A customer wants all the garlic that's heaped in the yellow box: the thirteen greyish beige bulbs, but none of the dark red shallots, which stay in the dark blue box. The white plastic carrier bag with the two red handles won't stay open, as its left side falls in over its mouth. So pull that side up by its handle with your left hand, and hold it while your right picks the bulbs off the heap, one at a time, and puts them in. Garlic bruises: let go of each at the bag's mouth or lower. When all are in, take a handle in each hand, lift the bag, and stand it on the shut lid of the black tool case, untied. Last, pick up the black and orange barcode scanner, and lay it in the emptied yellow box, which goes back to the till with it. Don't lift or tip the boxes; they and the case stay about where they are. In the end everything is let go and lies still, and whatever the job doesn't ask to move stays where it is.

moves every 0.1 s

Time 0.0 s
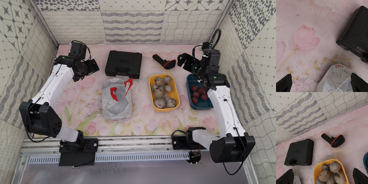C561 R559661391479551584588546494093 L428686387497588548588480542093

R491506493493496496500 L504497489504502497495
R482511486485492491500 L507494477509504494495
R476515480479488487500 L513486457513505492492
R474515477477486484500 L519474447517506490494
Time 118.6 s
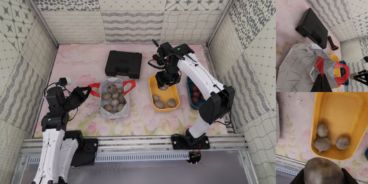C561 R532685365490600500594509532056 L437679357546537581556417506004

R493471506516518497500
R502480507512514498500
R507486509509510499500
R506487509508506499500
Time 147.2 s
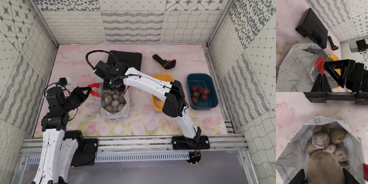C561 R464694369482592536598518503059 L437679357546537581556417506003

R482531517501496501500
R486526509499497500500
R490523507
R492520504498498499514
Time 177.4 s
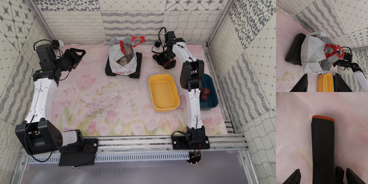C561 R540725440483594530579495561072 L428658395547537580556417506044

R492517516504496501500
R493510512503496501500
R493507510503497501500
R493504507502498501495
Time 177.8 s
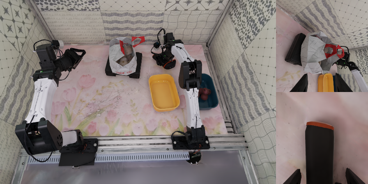C561 R540729443483594531578493562070 L428658395547537580556417506044

R493504504502498501495
R493503503501498501495
R494503502
R494503501501498501460
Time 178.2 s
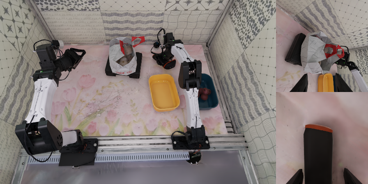C561 R540729444483593532578493562055 L428658395547537580556417506044

R494503500500498501460
R494503500500498501460
R495504499500498501461
R495503499500498501461
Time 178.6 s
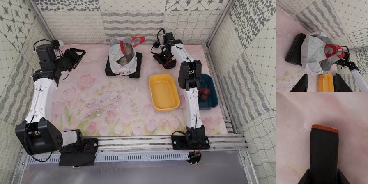C561 R539729444483593532578493563040 L428658395547537580556417506044

R496503500500499501461
R496494498
R497485497
R497471495
R497457493
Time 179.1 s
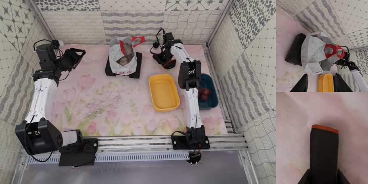C561 R538728443482593531577494564040 L428658395547537580556417506044

R499444494
R501438494
R503439491
R504444488
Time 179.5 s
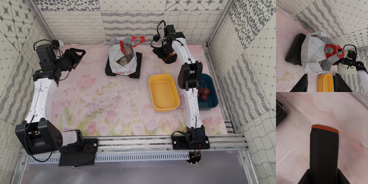C561 R537712444481592534576492564040 L428658395547537580556417506044

R504463487
R504483487496501500490
R504499485494501499490
R504500490495501500490
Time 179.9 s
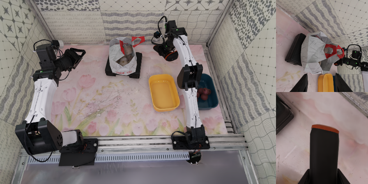C561 R537707442481593533576493564040 L428658395547537580556417506044

R503496494
R502493496
R503491498
R502490500
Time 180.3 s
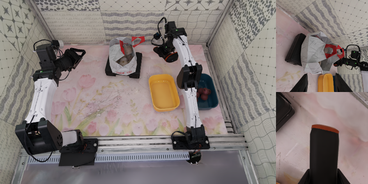C561 R538708441481594530576495565040 L428658395547537580556417506044

R502490501
R502490502
R502492501
R501492501
R501493501
R500493501
R500493501
R500493501
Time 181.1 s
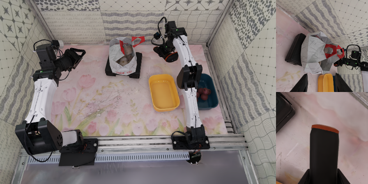C561 R537707440481594530577495564040 L428658395547537580556417506044

R500494501
R500495501
R500497501
hold
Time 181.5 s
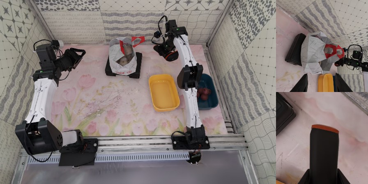C561 R537705441481593532577494564040 L428658395547537580556417506044

R500503500
R500504499
R500504499
R500504499
R500504499
R500503500
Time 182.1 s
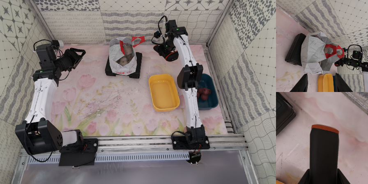C561 R537705441481593532577494564040 L428658395547537580556417506044

R500502500
R500502488500509499490
R500501475500518499490
R501495452501526499490
R495477449509529499490
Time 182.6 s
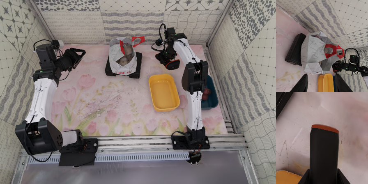C561 R540711428487596523584499554040 L428658395547537580556417506044

R493472446513531499490
R495476444512533499490
R499486442509535498490
R502493439506536498490
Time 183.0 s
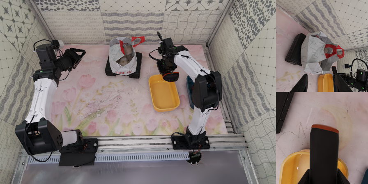C561 R536703402495594533596495527040 L428658395547537580556417506044

R504501436505536497490
R505505434504536497490
R507530453504533497490
R510553474503529496490
